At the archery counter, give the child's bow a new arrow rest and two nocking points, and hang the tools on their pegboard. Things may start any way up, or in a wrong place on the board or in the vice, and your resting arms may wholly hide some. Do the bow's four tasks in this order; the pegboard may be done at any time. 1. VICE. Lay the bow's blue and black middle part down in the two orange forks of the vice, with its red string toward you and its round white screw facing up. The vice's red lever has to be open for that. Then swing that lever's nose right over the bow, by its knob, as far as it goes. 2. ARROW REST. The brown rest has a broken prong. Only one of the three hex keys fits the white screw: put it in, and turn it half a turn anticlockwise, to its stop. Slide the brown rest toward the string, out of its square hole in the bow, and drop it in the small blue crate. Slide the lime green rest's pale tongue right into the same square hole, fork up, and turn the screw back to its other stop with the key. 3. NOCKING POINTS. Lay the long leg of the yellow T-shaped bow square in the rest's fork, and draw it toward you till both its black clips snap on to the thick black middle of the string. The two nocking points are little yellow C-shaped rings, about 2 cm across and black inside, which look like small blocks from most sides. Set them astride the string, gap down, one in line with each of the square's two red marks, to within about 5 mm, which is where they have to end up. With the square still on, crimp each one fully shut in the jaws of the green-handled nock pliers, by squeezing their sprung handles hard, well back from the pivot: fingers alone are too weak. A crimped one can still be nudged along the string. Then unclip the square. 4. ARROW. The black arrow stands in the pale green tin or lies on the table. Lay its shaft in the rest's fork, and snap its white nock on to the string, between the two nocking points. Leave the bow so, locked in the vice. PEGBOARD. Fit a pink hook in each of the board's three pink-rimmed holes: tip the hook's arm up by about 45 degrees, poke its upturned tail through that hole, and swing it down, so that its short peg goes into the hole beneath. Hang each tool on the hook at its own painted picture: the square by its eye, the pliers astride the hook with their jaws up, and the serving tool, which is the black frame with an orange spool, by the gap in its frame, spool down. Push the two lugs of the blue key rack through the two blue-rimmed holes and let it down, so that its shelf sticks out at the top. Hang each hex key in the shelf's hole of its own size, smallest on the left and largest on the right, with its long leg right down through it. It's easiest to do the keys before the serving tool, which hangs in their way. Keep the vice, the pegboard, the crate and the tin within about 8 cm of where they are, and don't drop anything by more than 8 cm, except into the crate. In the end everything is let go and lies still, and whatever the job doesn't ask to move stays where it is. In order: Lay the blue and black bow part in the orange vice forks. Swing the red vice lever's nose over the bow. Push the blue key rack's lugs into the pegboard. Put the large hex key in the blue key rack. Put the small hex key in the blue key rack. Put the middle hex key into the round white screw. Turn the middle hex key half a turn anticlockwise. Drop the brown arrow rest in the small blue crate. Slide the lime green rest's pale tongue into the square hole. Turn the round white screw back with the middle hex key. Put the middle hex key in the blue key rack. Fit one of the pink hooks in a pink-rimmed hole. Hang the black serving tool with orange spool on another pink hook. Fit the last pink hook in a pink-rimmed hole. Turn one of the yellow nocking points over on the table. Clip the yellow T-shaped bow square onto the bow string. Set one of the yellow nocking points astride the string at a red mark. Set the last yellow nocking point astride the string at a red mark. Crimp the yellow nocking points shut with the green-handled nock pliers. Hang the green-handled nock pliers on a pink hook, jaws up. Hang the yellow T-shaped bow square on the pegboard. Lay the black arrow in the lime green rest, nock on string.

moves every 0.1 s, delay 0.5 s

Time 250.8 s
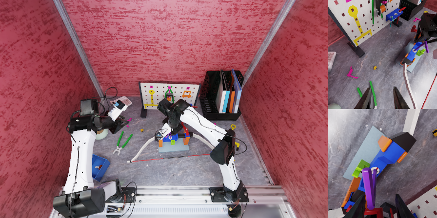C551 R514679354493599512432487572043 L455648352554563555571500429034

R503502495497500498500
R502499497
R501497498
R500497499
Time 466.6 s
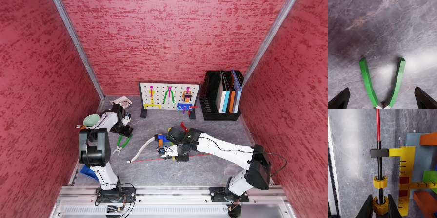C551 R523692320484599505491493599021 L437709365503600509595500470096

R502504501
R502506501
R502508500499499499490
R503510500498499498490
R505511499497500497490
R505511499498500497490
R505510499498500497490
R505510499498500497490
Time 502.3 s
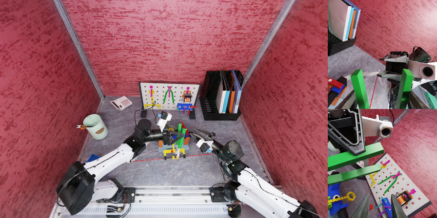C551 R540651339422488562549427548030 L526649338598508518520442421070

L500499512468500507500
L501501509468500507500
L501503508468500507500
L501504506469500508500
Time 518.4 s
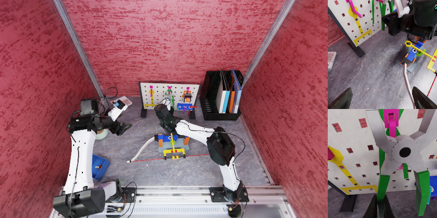C551 R505670400500530596599512496008 L455647352554564555571501430089

R501497504504499499492
R501499506503499500492
R501502508
R499504510
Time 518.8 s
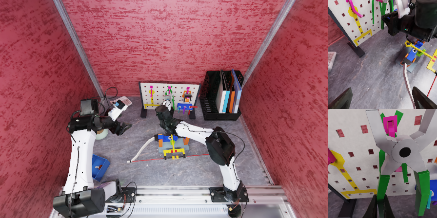C551 R506669401500523597599513497008 L455647352554564555571501430089

R497504510
R496503511
R495501511501497499492
R494502511501497500492
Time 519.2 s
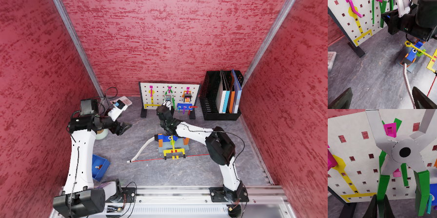C551 R506668402500520598599513497008 L455647352554564555571500430089

R493504510501496500492
R493505506501496500492
R493506505501496500492
R493505506501496500492
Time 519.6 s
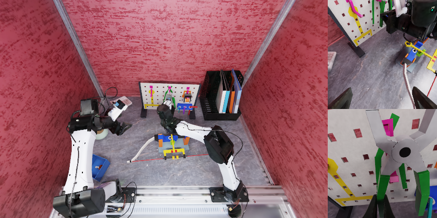C551 R507669405502520598599512495008 L455647352554564555571500430089

R493503505501496500492
R494504506501496500492
R494504506501496500492
R494503505501496500492
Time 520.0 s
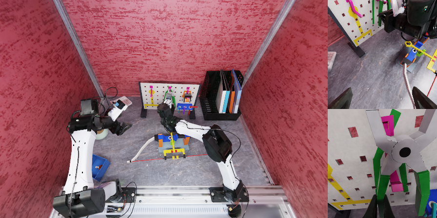C551 R508671408502519598599512495008 L455647352554564555571500430089

R494503503501497500492
R494503502500497500492
R495502502500497500492
R495502502500497500492
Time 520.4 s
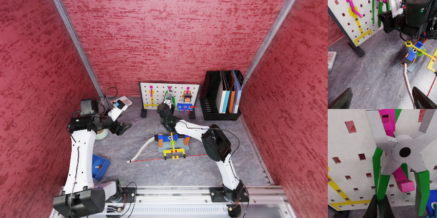C551 R508672409502519598599512495008 L455647352554564555571501430089

R495502501500497500492
R495502501
R496501501
R497500501
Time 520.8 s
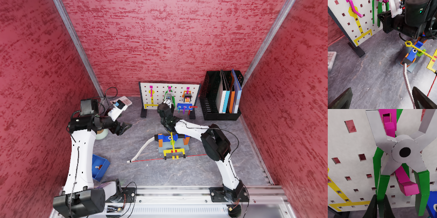C551 R507672409502519598599512496008 L455647352554564555571501430089

R499498500
R500498500
hold
R501499500501500500514
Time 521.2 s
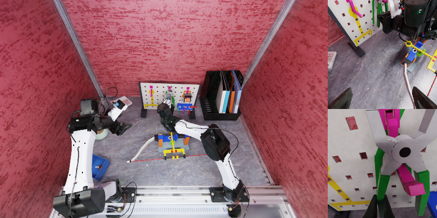C551 R507673410500519598599512497008 L455647352554564555571501430089

R500499500501500500514
R500500499500500500512
R501503499
R501504499
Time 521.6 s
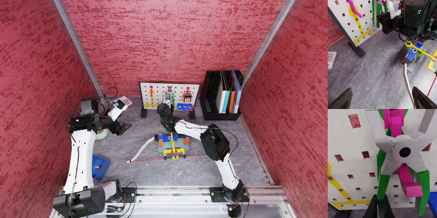C551 R506673410499519598599512499008 L455647352554564555571501430089

R501504499
R501504499
R501504499
R501503499
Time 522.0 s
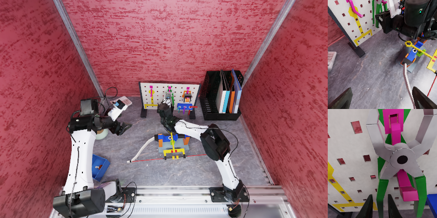C551 R506672410499518598599513499021 L455647352554564555571501430089

R501503499
R501502499
hold
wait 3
R499498493 L492504500503493498495
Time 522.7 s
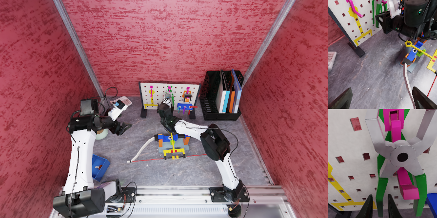C551 R506673410499519598599512499021 L455647352554564555571501430089

R498496486 L484508500506486496495
R498493476 L478512501508480494492
R500484469 L475512505510477494494
R500477464498500502500 L473511510511476494491
R501476463495500503500 L472510512511475494494
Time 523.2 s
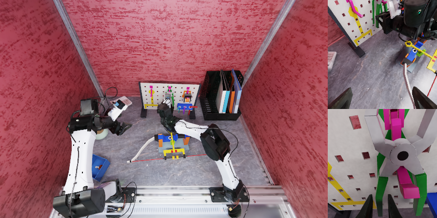C551 R506673410499519598599512499021 L455647352554563556571501430088

R506485467488499502500 L470508513512475494492
R509499468482499499500 L470507513512474494495
R509510468477498497500 L469507512512474493492
R507515467474497496500 L468506511513474493494
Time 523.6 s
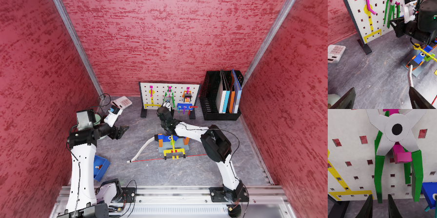C551 R506676404499522597600509499021 L450651349545557569583501444079

R504512465473496497500 L467506510513473494491
R505507464473496498500 L468506510513473494494
R507505463474496498500 L468505509513473494492
R508505462473496498500 L467504508513472494494
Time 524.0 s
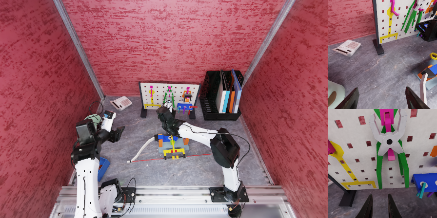C551 R508671395498533595599510499021 L443656349530548583594500466069

R508506461473496498505 L468504507514472494492
R509506461473496498505 L467503506514472494494
R509508461472496497500 L466505505514472494492
R510510461472496497500 L465504503514471494494
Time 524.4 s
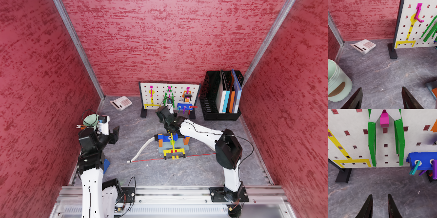C551 R510677388498556583600505499021 L435660350510538592599496491058

R510513461471496496500 L466503502515471494492
R511520462470496495500 L466502501515471495494
R512524461469496493500 L465502500515471495492
R512524460469495493500 L465504499515471494494
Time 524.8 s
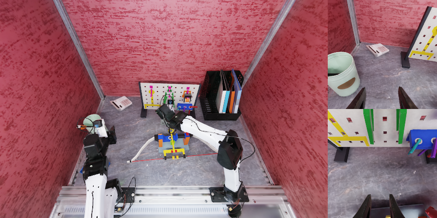C551 R511679378496575566600504502025 L428663350490529595598490514048

R512521460469495494500 L466505498515470494500
R512518461470495494500 L468504497515471494500
R510514469477496495500 L476500496513478496500
R507510477484496495500 L477499494513479497500
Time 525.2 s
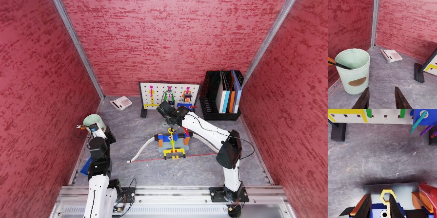C551 R513679369494589546600504505025 L420667351467521592591482536038

R505507484490497496500 L479501494512481497500
R503504491494497497500 L480502494512481497500
R503504494496497498500 L485502494509486498500
R502504495497497498500 L488503494507488498500
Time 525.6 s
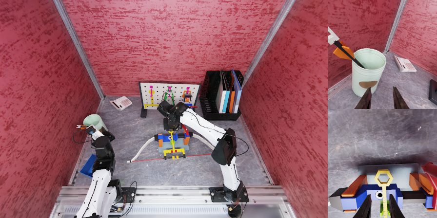C551 R515684360496598521600502507025 L412671352447517583578473556033

R502504497498498498500 L490502493507489499500
R501503498 L490504495507489498500
R501502499 L490507495506489498500
L489506494506489498500
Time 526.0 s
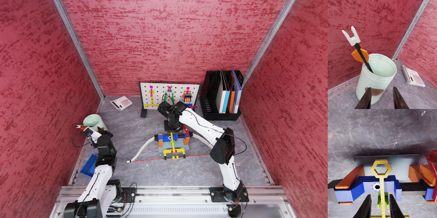C551 R517685356498599513600501508025 L406672352434512574567466566033

L491505494505490499500
L494503495504493499500
L497502495503495500500
L499501496502497500500
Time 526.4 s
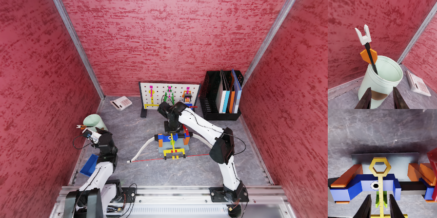C551 R517686355499599510600499510025 L403673351427510568560461570033

L499502497
L499504497
L500504498
L500505498
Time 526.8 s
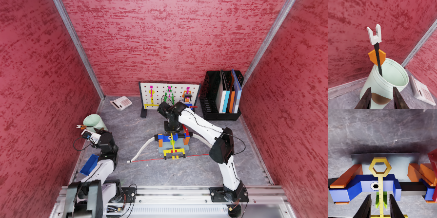C551 R517686356500599510599499510025 L401674351422509562554458573033

L500504498
L500503498
hold
hold
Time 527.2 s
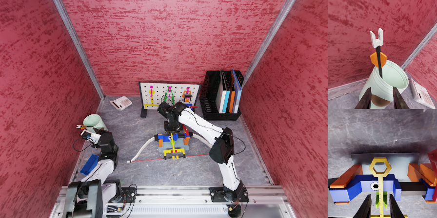C551 R517686356500599510599499510025 L401673350421508561552456573033

hold
hold
R500507501
R500513501
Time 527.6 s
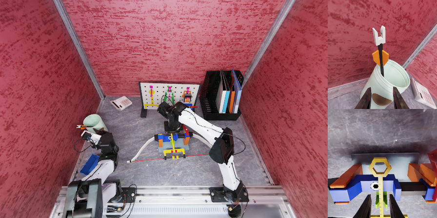C551 R517686356500599510599499510025 L401674350421508561552456574033

R500514501
R499513503
R498509505
R498508505
R499507504
R499507505
R499507504
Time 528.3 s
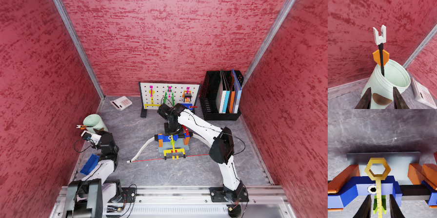C551 R518690355501600509599498510025 L401674350421508561552457574033

R499507504
R499507504
R500505504
R500502503
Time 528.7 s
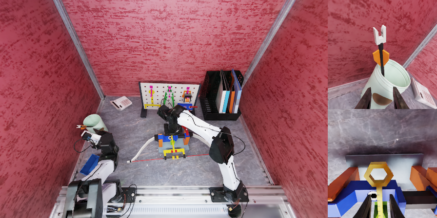C551 R517693355501600509599498510025 L401674350421508561552457574033

R500500503
R501500503
R501500502
R501500502
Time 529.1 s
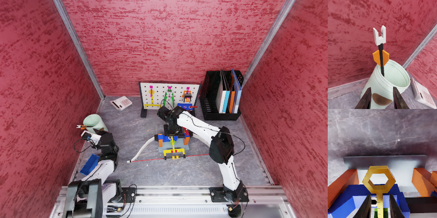C551 R517696356501600509599498510025 L401674349421508561552456574033

R501499502
R501499502
R501499502
hold
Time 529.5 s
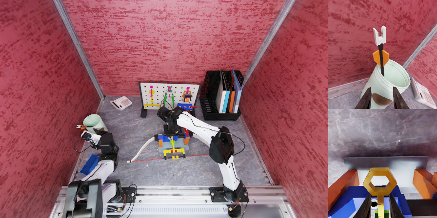C551 R517696356500600509599499510025 L401674349421508561552456574033

R500499500500500500474
R500499499500500500474
R500499499500500500491
R500499499500500500493
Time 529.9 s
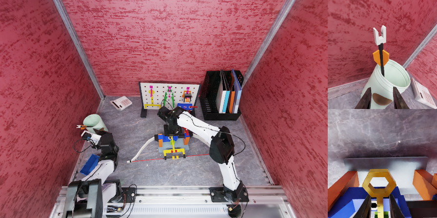C551 R517697356500600510600499510026 L401674349421508561552457574033

R501499499500500500493
R500499499500500500493
hold
hold
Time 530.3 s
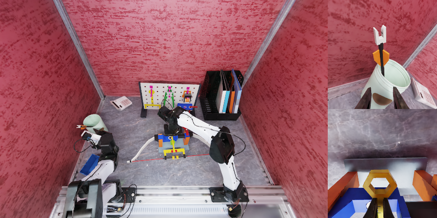C551 R517697357500599510600499510007 L401674349421508561552457574033

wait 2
R500499501
R500499502
R500499504
R499499505
R499499507
R498499508
R498500510
R498502510
R499504511
R499507511
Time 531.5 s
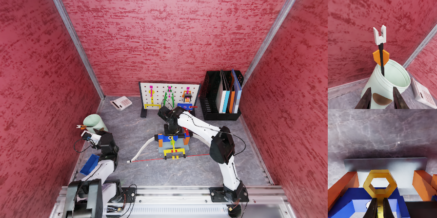C551 R517696357500599510600499510007 L401674349421508561552457574033

R497509508
R497510504497499499493
R497512501496499498493
R498513500496499498493
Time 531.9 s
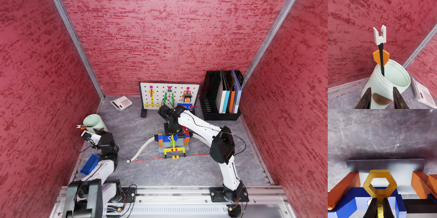C551 R517694358499599512600500510007 L401674349421508561552457574033

R497513501496500499493
R497513501497500499493
R497512501497500499493
R498507500
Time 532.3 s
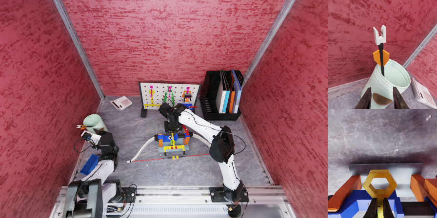C551 R517693361498599514600501509007 L401674349421508561552457574033

R499501500
R499498501
hold
hold
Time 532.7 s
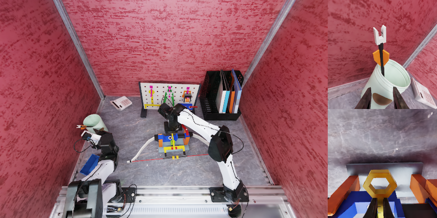C551 R517695360500599511600499510007 L401674349421508561552457574033

hold
hold
hold
R500494499
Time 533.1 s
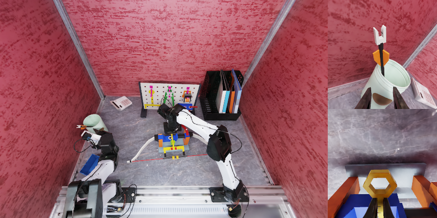C551 R516696361500599510600499510007 L401674349421508561552457574033

R500489499
R498482500501499501493
R496480500502499501493
R488472504508497504493
R481464509513496507493
R477457516518496510493
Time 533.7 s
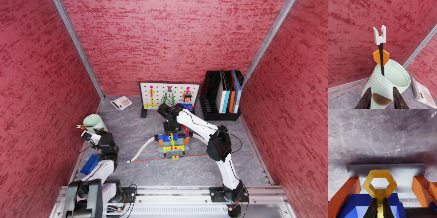C551 R516695361499599511600500510007 L401674349421508561552457574033

R472448521523495512493
R471442525527496513493
R472437528530496514493
R473434531532497513493
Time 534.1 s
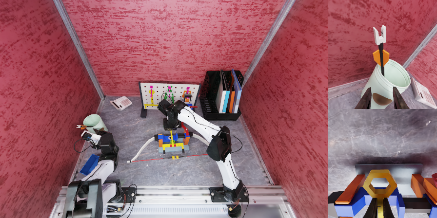C551 R514688363496599515599503510007 L401674349421508561552457574033

R473434534534498513493
R473437536535499511493
R473440537535500510493
R473442537536501509493
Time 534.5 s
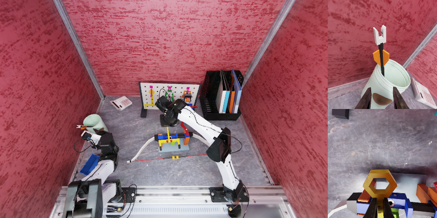C551 R507679368487595529598509516007 L401674349421508561552457574033

R473443538537502508493
R473448537537504507493
R473455535536505506493
R473464532534507504493
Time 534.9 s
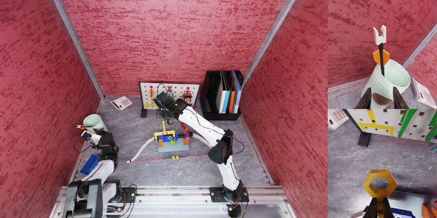C551 R500668376478583551597512522007 L401674349421508561552457574033

R472471530534509504493
R471479527532511504493
R472482522532513504493
R475485517531515505493
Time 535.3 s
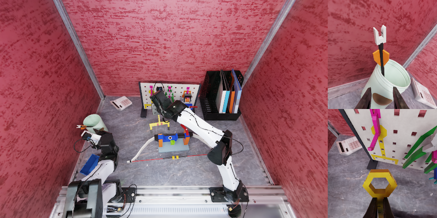C551 R493657385474563573596510526007 L401674349421508561552457574033

R478486511531516507493
R484491506528517508493
R490497502525518508493
R497507499521518508493
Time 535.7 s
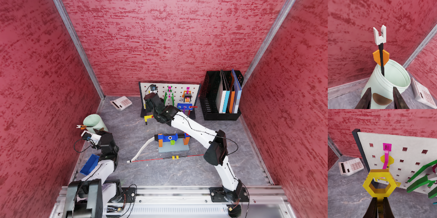C551 R484652393477541589597503524007 L401674349421508561552457574033

R502515496519518508493
R510520497515517508493
R515520497512516507493
R517515497510514507493
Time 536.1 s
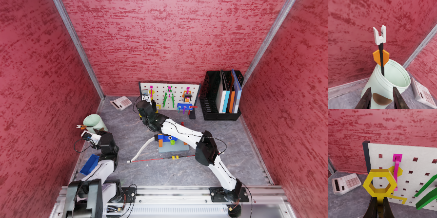C551 R476654397487517598599498513007 L401674349421508561552457574033

R515507497508511507493
R516501498508509508493
R517498499507508508493
R516499500506507507493
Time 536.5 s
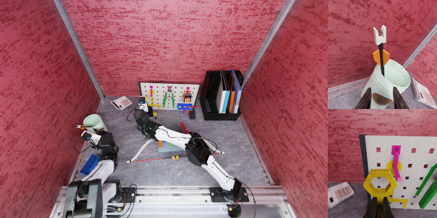C551 R475663397501503600600497499007 L401674349421508561552457574033

R514501499505506506493
R511503503504505505493
R508504506503503504493
R505504508502502504493
